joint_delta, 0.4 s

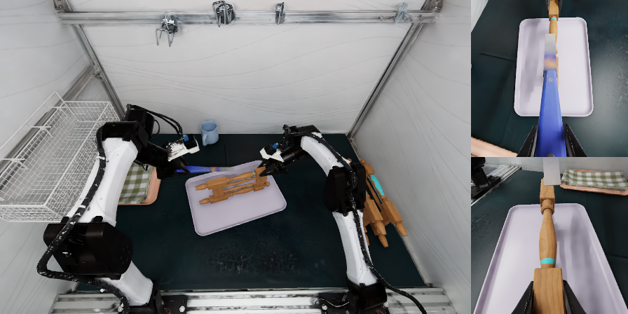R joints 13 145 134 -84 -62 -97, 427 -52 127, -25 85 -46, 96 28 0, 26. L joints 0 98 102 -80 34 69, 349 213 253, 21 -56 -80, -95 -31 -3, 26. Camera -58 59 795, 64 -1 -77, -2 -100 0

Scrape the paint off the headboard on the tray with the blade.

R500500500500500500493 L503523517471482518494
